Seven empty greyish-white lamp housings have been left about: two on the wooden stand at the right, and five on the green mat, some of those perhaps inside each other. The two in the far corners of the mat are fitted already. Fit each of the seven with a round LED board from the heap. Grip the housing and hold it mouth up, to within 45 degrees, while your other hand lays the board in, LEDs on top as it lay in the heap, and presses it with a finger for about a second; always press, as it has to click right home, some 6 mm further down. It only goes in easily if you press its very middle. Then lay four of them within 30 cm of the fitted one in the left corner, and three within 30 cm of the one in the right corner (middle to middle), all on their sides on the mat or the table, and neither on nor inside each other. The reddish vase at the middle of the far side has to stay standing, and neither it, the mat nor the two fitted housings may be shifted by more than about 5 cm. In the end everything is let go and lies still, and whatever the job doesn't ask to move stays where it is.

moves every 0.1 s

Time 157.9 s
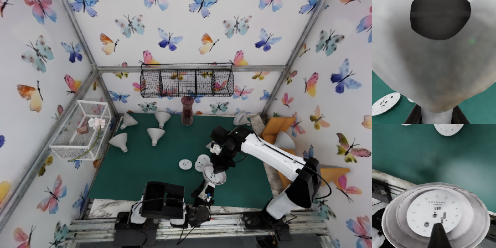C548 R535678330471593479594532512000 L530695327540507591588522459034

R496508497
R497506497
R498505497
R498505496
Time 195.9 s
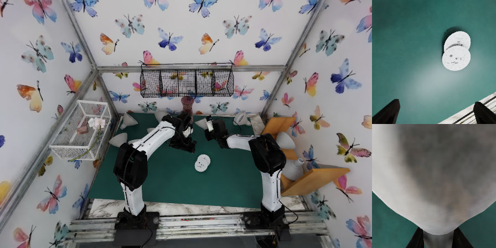C548 R538703418472559576592493540033 L503684365529595506586477455092

R522522518480503496490 L533528496510512500500
R518519515481503497490 L530527496509511500500
R518516518482503498490 L531530495509512500500
R516516518482503498490 L532531496510513500500
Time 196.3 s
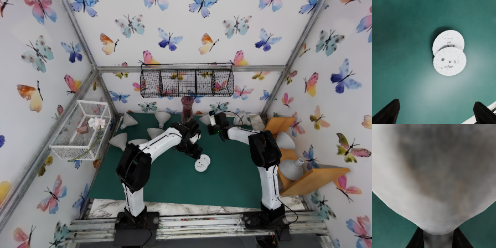C548 R544705428478568570594496534033 L511690361529595509580482443092

R509516510484502499490 L526527498508510500500
R506516508486501499490 L523528498507509501500
R502515505487501500490 L520529499506508501500
R500512511489500500490 L518533497504508502500
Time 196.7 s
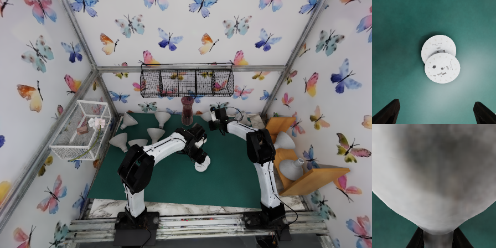C548 R547707436481573566595498530033 L517694360530595514574487434092

R498509504491499500490 L514531497502506502500
R500513499491499500490 L512531498501505502500
R501516496492499500490 L509530499500503502500
R499517498493499500490 L509530498500503502500
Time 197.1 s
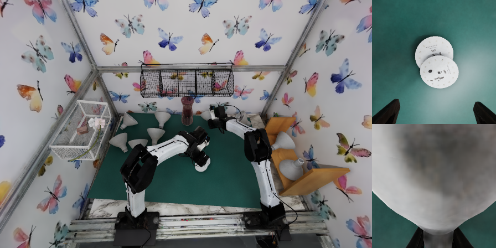C548 R547709439482574564596499528033 L520697359530594515571489430092

R499516498493499500490 L508530497499503502500
R499514496493498500490 L507528496499502502500
R499511495494498500490 L506526497
R499511494495498500490 L505526497
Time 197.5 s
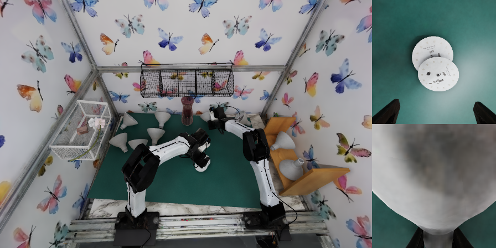C548 R547712439482576563596499528033 L521699359529594515570489429092

R499512493495498500490 L504526498
R498511493495498500490 L504525497498501502500
R498511494495498500490 L504523497497501502500
R499510494495498500490 L504521497498501502500
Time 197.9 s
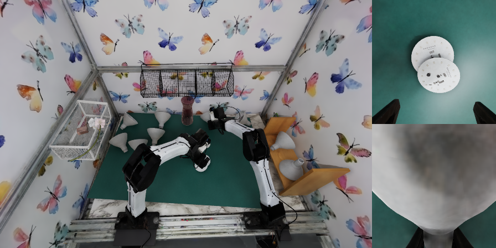C548 R547713439482576563596500528033 L521701359529595515570490429092

R498510494495498500490 L504520497
R498508494495498500490 L504519497
R498507494496498500490 L503518497
R499505495496498500490 L501512498
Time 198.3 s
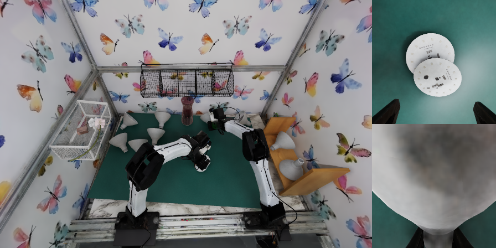C548 R547715439482577561596500528033 L521705358527595513569490428092

R499503496497498500490 L501504500
R499501497
R500501498
R500502498
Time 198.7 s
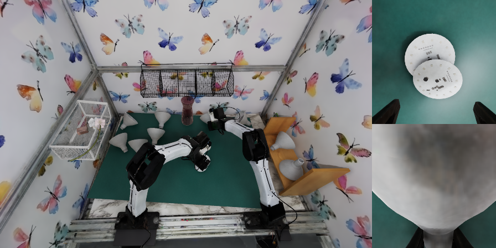C548 R547715438481578560596501529033 L522706358528595513569490428092

R500502499
R500502499
R500502499
R500502499
R500502499
R500502499
R500502499
R500502499
R500502499
hold
R500502499
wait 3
R500502499500500500520
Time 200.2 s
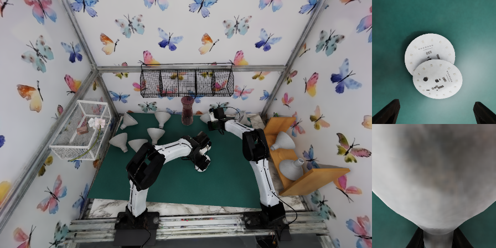C548 R547715438481578559596501530033 L522706358528595513569490428092

R500502499500500500520
R502495495499501500518
R504488492
R510476486500506500500
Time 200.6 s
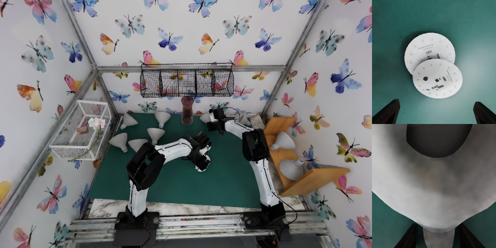C548 R547717436481580557595501530052 L522706358527595513569490428092

R514461482502510500500
R520450476503516500500
R525448473504521500500
R523456479505520501500
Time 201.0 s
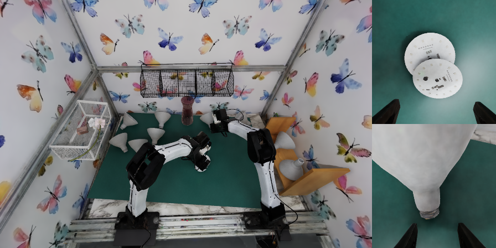C548 R553711428489582556598500519052 L522706358527595513569490428092

R525464477504521500500
R528470475503521500500
R528471475503520500500
R531466476504521500500
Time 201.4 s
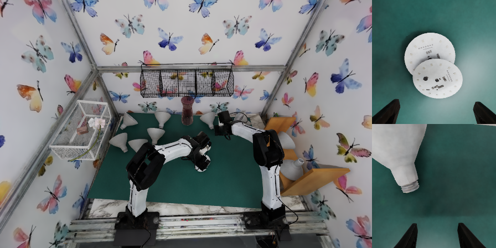C548 R561709419499583555600499503052 L522706358527595513569490428092

R534462478506522500500
R535463479505522499500
R538464477505522499500
R543465477505523499500
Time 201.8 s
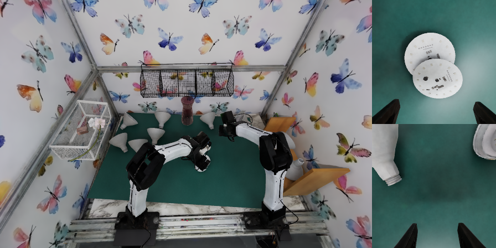C548 R568703413509583555599498487052 L522706358527595513569490428092

R544468475504523499500
R544467475504523498500
R544467474505523498500
R542469473505522498500
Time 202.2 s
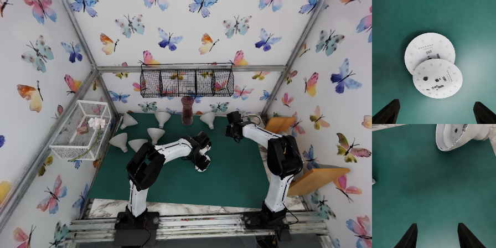C548 R580698406520583552595497469052 L522706358527595513569490428092

R544469472505523498500
R545468472505523498500
R544470472505522498500
R545471471504522497500
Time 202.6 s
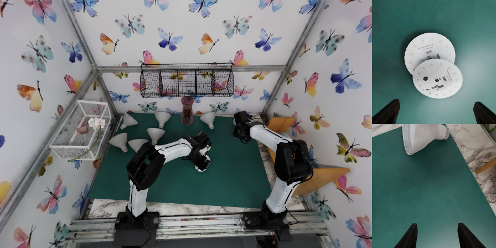C548 R591692399530582549588497452052 L522706358527595513569490428092

R545471470505523497500
R542473471504522497500
R543474469505522497500
R544474468505523497500
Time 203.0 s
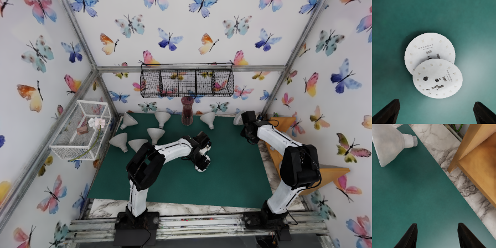C548 R602688392539581543577497436052 L522706358527595513569490428092

R541477469505521496500
R542477470505523496500
R543478469505524496500
R538480473505521496500
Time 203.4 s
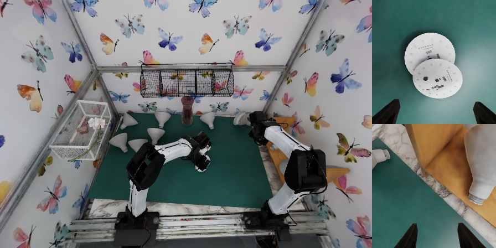C548 R613685386547581536563498423052 L522706358527595513569490428092

R537483474505521496500
R534485476506520496500
R533488478505520496500
R525488481505515496500
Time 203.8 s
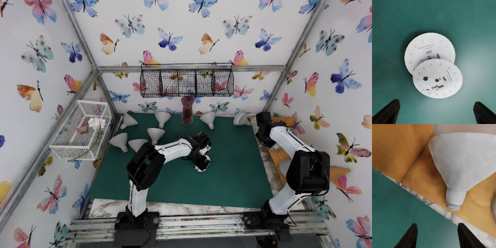C548 R622684382553580529550499413052 L522706358527595513569490428092

R521490486504513496500
R518492489504511496500
R518494490504510495500
R518495490503510495500
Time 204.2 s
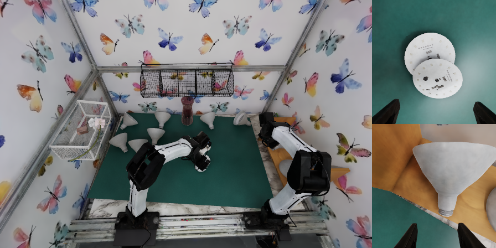C548 R626684380555579527543500410052 L522706358527595513569490428092

R515496492502508495500
R513497493502507496500
R512500493501506496500
R512502494501505496500
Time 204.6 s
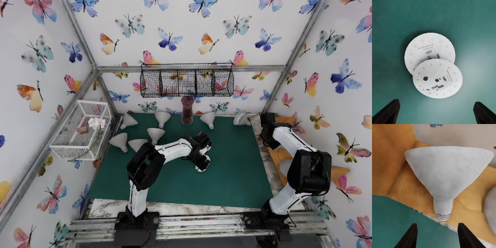C548 R628685380556579525541500409052 L522706358527595513569490428092

R511503493501505496500
R509500494501504496500
R508497495501504496500
R507496496501504496500
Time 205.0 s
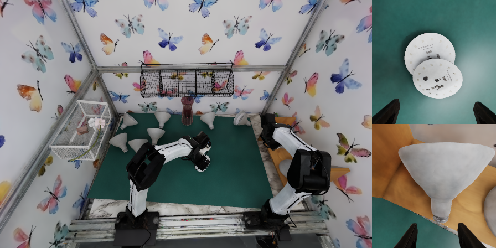C548 R629687379556579524540500408052 L522706358527595513569490428092

R507495495501503496500
R507495495501503496500
R506495496502503496500
R505495496502503497500
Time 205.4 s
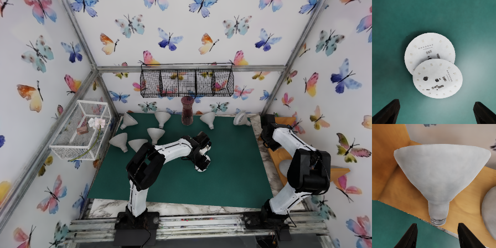C548 R630687378558578523538498408052 L522706358527595513569490428092

R503494498502502498500
R501494499
R500494500
R500495500
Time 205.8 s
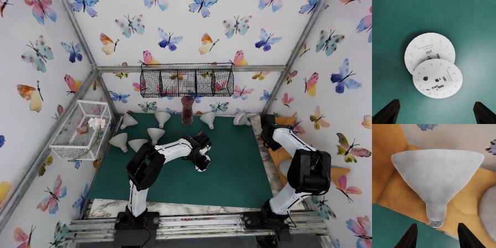C548 R631686378560577523537499407052 L522706358527595513569490428092

R499497500
hold
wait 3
R502505501 L501505501
R505511502 L503510502
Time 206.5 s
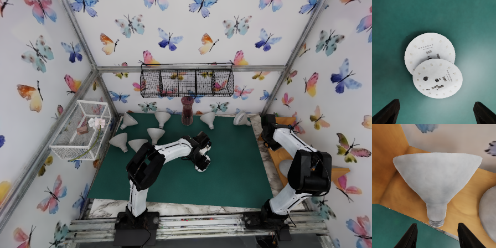C548 R631686378560577523537500407052 L522706358528595513569490428092

R508517503 L505515503500500499500
R510520504 L506520503
R506517506 L504521502
R505518507 L504524501
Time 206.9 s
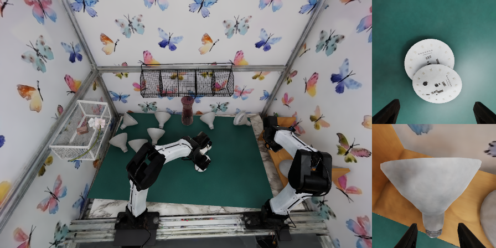C548 R634688378561576524535502406052 L523706359530594515569490428092

R503520507497498501500 L503525501
R504523505496498501500 L502527500497500502500
R503522505496498502500 L501525499497500502500
R503521504496497502500 L501524499498500502500
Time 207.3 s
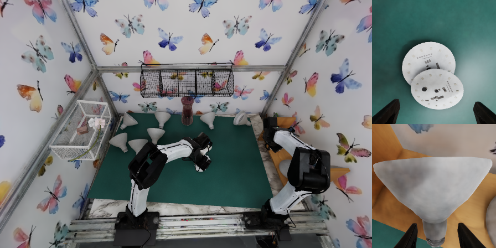C548 R636691379561576523534502406052 L524709360530594515569489428092

R502520504497497502500 L501524499
R501520504497497502500 L501524499498499502500
R500519504496497502500 L500524499497499502500
R500518504496497502500 L500524499497499502500
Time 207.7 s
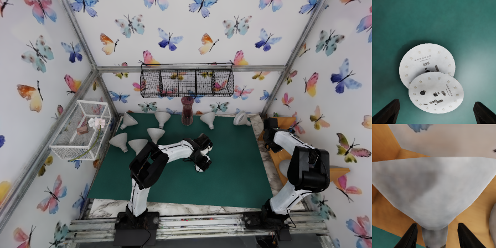C548 R637693379561575524534502406052 L525710360531594515569489428092

R499516504496497502500 L499522499497500502500
R499515503497497502500 L499521499497500503500
R498514502497497502500 L498520498497500503500
R498514502496497502500 L498519499497500503500
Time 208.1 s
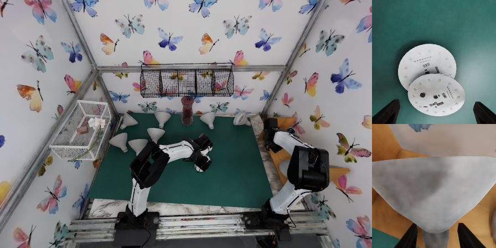C548 R637694380562575524534502406052 L525711360531594515569489428092

R498513502496497502500 L498518499498500502500
R498513502496497502500 L498518499498500502500
R498511502497498502500 L498515499498500502500
R498506501 L499510499
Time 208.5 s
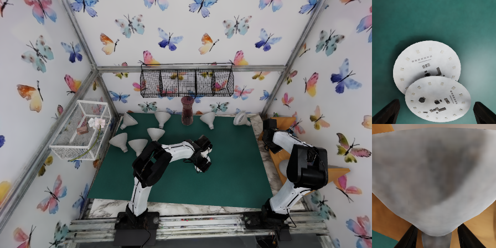C548 R637697380560577523536499407052 L525715360529595513569489429092

R499502501 L500503500
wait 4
L500500499
L500502498
L500501498
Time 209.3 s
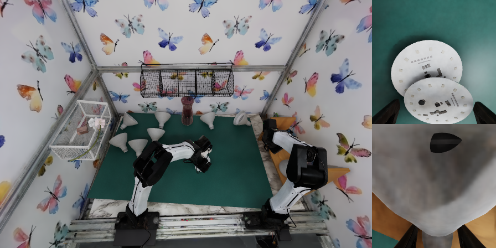C548 R636697380559577523537499407052 L525716360529595513569489429092

hold
hold
hold
hold
R500499500500500500460 L501500499500500500479
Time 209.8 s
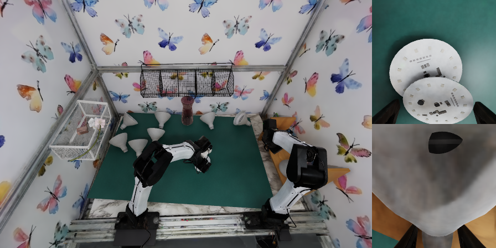C548 R636697380559577523537499407043 L525716359529595513569489428088

R500499500500500500460 L501500500500500500479
R500494500500499500466 L497495498499501501488
R500489499499499500467 L494491495498501502493
R497475502502495498467 L492480494499504502493
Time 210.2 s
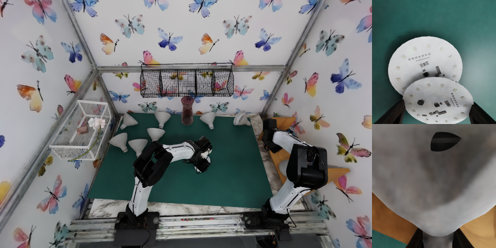C548 R636697380559577522537498407034 L524716359528595512569489428078

R495461506506491496490 L492468494500506501493
R483456502510486493490 L491458494501509500490
R474452498514481491490 L494450496502512498490
R462463494514478490490 L496448496503514497504
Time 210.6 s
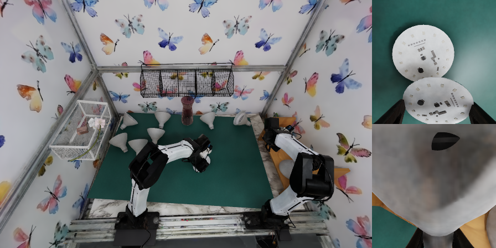C548 R632687379559572535548503413034 L522709356526596510564491423078

R457474494513477490490 L494451495502515497500
R470484499510483492490 L493464495501511498490
R470487500510484492490 L492465494501511498490
R467487501512484492490 L492464493501511498504
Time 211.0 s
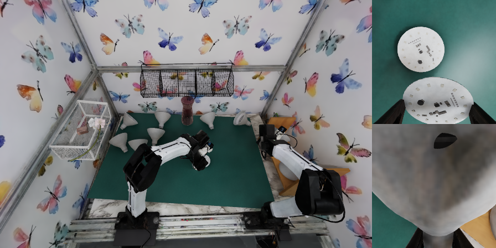C548 R620685377554566551565505424034 L520701354527596508555491417078

R469487499511486493490 L494465495501510497500
R466486499513485493490 L495461495502510496490
R466486499514485493490 L494460494502511496490
R469488498513487493490 L494464494502510497504
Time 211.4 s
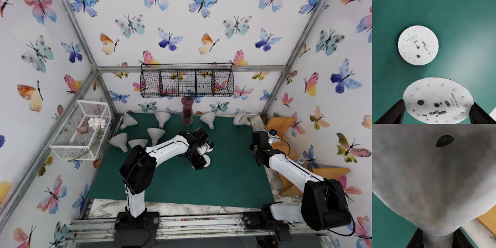C548 R609685375547560565578506438034 L518695353528596506548492412078

R466489498513485494490 L493462493502510496500
R465488498515485494490 L492461492502511496490
R468489497514487495490 L492464492501510496490
R466488496514486495490 L492462492502510496504
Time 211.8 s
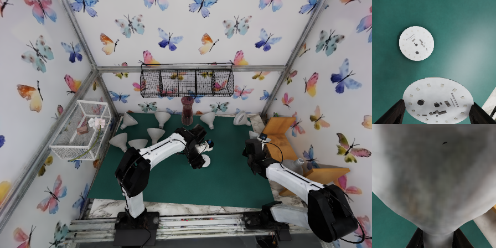C548 R597687372537553576588506453034 L516688351529596505540493409078

R464487496515485496490 L492462491502510496500
R467488495514486497490 L492465491501510496490
R466488494514486497490 L492464491501510496490
R464487494514485497490 L491463490501511496504
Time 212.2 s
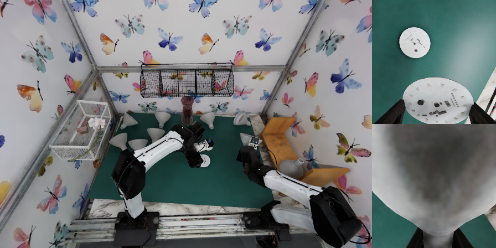C548 R586688370526547585595504469034 L514682349530595503532493406078

R466488493514486498490 L492466490502510496500
R465488491514485498490 L491465488502510495490
R463487490514485499490 L490464487502510495490
R466486491514486499490 L491466489501510495504
